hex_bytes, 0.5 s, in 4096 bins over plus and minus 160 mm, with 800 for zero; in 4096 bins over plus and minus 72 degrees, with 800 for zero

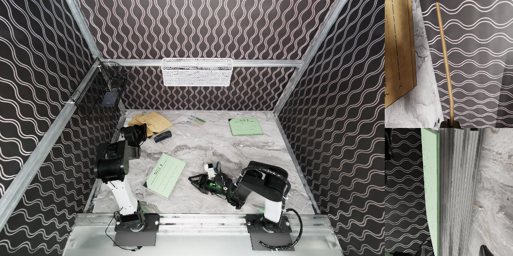R 3 822 305, -89 28 35, 27 96 -9, 46. L -290 758 626, 11 24 96, 10 -97 23, 3. Camera 879, 0 78 63, 100 0 0

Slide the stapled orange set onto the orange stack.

6E1813A508307E07FB8099C850D93D87F90F820FFF
